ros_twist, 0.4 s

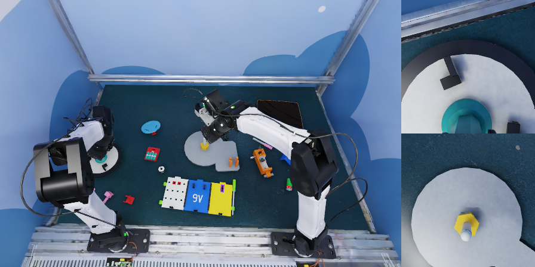R 366 6 129, 32 28 -90, 65 -76 -1, 23. L 310 448 70, 11 48 -87, 97 -24 -1, 25. Camera -123 27 847, 57 2 -82, 2 -100 0

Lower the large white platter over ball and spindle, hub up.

right_twist: {linear: {x: 0.000, y: 0.000, z: 0.000}, angular: {x: 0.00, y: 0.00, z: 0.00}}
right_gripper: {position: 0.024}
left_twist: {linear: {x: -0.001, y: 0.000, z: -0.001}, angular: {x: -0.01, y: 0.02, z: 0.00}}
left_gripper: {position: 0.010}
